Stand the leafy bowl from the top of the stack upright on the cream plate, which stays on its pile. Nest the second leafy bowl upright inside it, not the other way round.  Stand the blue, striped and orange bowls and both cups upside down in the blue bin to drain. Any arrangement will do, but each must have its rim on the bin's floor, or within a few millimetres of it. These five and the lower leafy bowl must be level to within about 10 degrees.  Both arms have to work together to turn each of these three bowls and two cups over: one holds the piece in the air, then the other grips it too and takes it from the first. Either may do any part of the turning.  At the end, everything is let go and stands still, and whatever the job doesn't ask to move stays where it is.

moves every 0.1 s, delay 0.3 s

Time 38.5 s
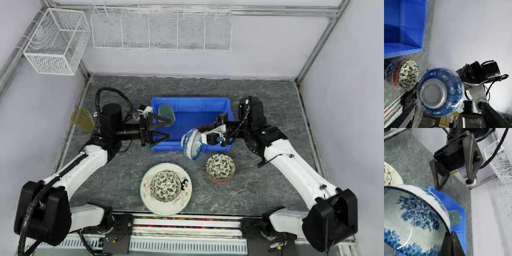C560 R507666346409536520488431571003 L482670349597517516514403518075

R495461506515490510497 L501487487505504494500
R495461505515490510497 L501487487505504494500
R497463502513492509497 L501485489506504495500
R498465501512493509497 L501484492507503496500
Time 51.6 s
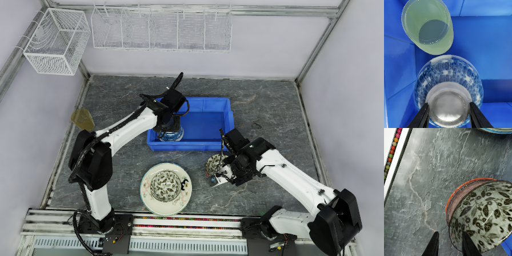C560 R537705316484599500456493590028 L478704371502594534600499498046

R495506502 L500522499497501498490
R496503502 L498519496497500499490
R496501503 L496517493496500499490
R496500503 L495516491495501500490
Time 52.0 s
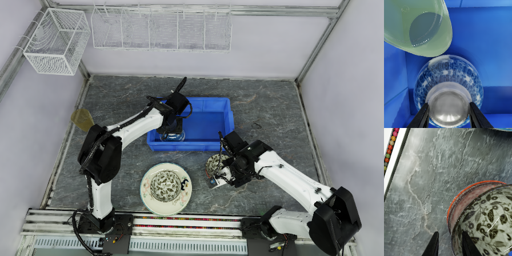C560 R537709316484599500456493590028 L480713373500595531600501498046

R496500502501501501471 L495515491495501500490
R497500502501501501471 L496514491496501500490
R497500502501501501489 L496514491496501500490
R498500501 L495513491495500500490
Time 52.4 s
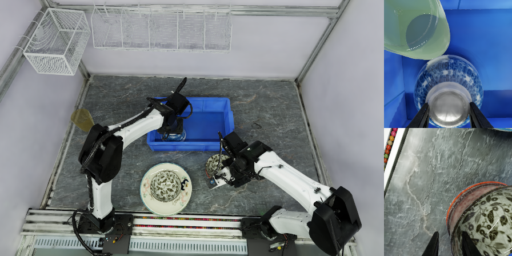C560 R537709316484599500456493589028 L480714374501595532600500498046

L496509492496500500490
L497505496
L497503497
L498501499
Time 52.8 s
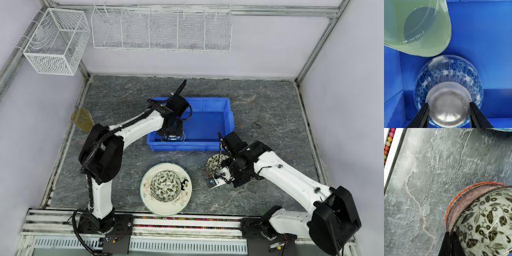C560 R536709316483599501457492590004 L480716372501595530600500498046

R500498500500499500497
R500496499
R501493499499499499497 L498500499499500500516
R501489498498499499497 L498500499499500500516
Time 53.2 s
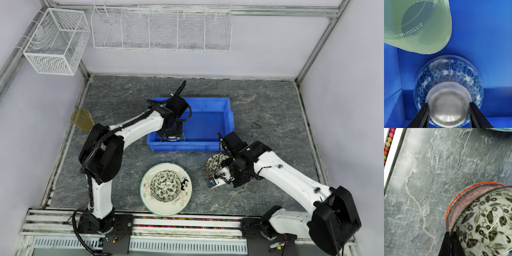C560 R536709316483599501457492590004 L480717371501596529600499498046

R501482498498499499497 L497493497499500501514
R502476498497499498497 L496486494498501502500
R500466501498502498497 L496471493500504501500
R498460504499504499497 L496456495503507500500
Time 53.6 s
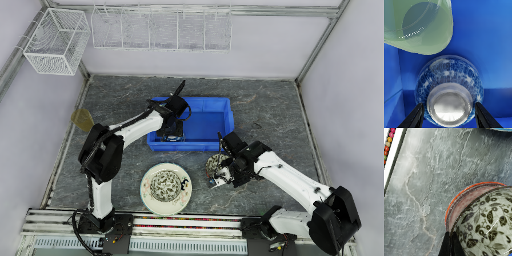C560 R536709316484599500457493590004 L479717372501596529600499498060

R491456505501509500497 L485446497504514499500
R485455505503513500497 L473442497504520500500
R481462500503515499497 L461454498502521502469
R479468498503516499497 L458468497499522504469
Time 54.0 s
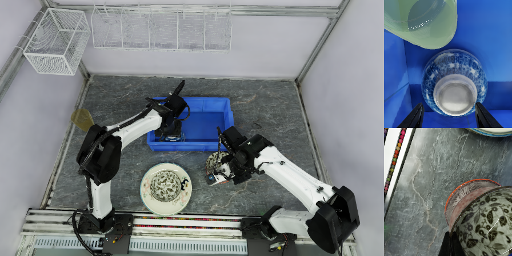C560 R536701317485599499459495591004 L477714370500596527600501495060

R480473497504517499497 L459480496497522505483
R487480500503513500497 L474489494497518504500
R485480501504514501497 L474490493498517503500
R480479500505514501497 L471490494498518503500
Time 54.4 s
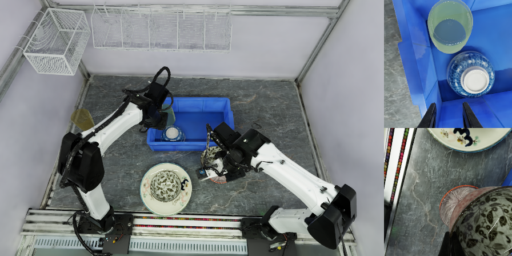C560 R528692316485599502468493594004 L464701372504596529598502480030

R472476498506514501497 L463490494498519504500
R478479501506511502497 L471492494498515503500
R480481502506513502497 L472494493498516504500
R479481501506514502497 L471496492498517504500
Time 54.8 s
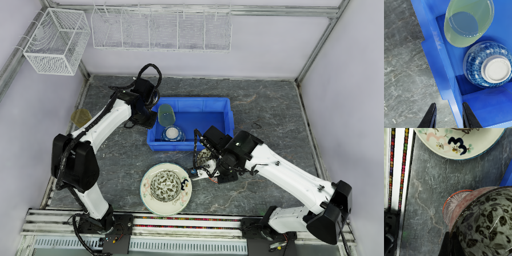C560 R522689313487599505478492597004 L454700373505596526594504466030

R471479499507515502497 L464497492497519504500
R477481501506512503497 L471495493498514503500
R478484502506513503497 L472495494498515503500
R477485501507514503497 L472496494498517503500
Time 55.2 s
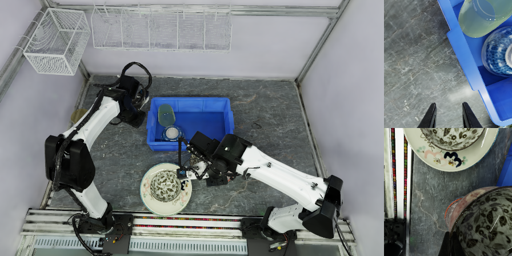C560 R516686311488599508485490598004 L445699373504597524590507456030

R469484499508514503497 L466497494497519504500
R475485501506511504497 L473497495498514503500
R477486503506512504497 L473497496497515503500
R476487502507514503497 L472498498497517503500
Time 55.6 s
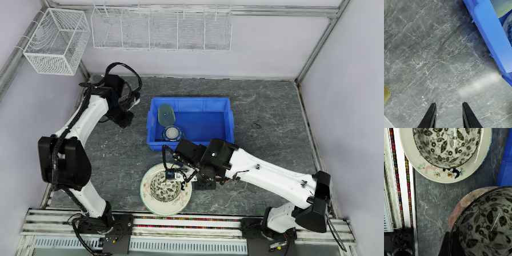C560 R507685308489599512496488599004 L431700373503598521583509445030

R469488500508514503497 L465499499496518503500
R475489501507511504497 L473499500497514503500
R477492502507512503497 L474500500496515503500
R476491503507513504497 L472499499496516503500
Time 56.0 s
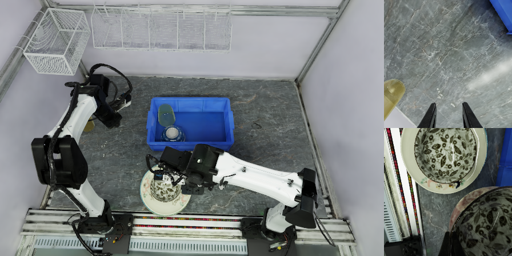C560 R499684305490598515505486599004 L420700373501598518576511436030

R468492501508514504497 L464499501495518503500
R476492501507510504497 L471499499496513502500
R478494502507511503497 L472499499495515502500
R477495503507512503497 L471498498495516503500
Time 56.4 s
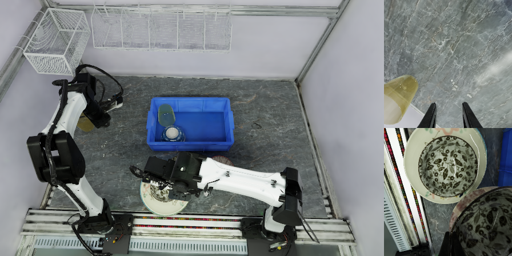C560 R491686302492598518514483598004 L409701373499599515567512427030

R472495502508512504497 L467498499495517503500
R477496502507510503497 L472499497496514503500
R483496503507508502497 L476499497496510502500
R485493505506506503497 L482498500497508502500
